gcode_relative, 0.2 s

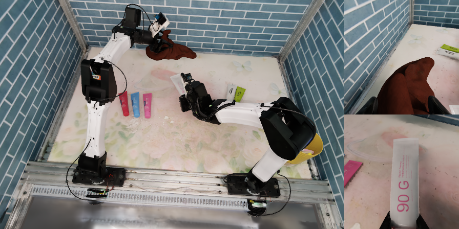R 349 -21 102, 72 33 -61, 42 -91 0, 26. L 573 71 217, 36 -85 -39, -93 -36 -6, 58. Camera -180 18 830, 51 2 -86, 6 -100 2

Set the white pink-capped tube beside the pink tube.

T1 G91 G1 X-0.4 Y0.0 Z0.3 A-0.1 B0.1 C0.1 S9.8
T2 G91 G1 X-0.4 Y0.3 Z-1.5 A0.2 B0.6 C-0.1 S31.5
